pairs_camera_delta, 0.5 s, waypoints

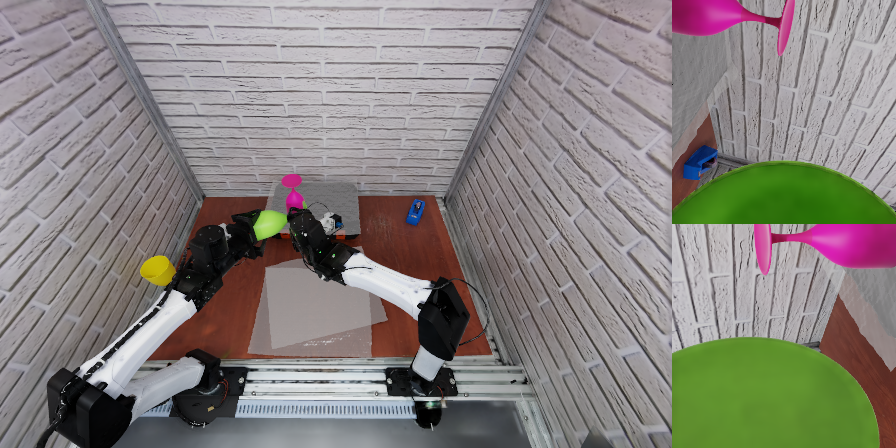R -122 -14 773, -42 -49 76, 8 82 57, 60. L -218 3 753, 39 -56 73, -8 -81 -58, 81. Camera 891, 1 -63 -78

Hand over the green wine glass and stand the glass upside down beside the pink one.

R: position x=-3 y=-17 z=-3 rotation rx=+1.0 ry=-1.6 rz=+0.3 grip=-1 | L: position x=+0 y=+0 z=+0 rotation rx=-0.3 ry=-0.5 rz=+0.1 grip=-6
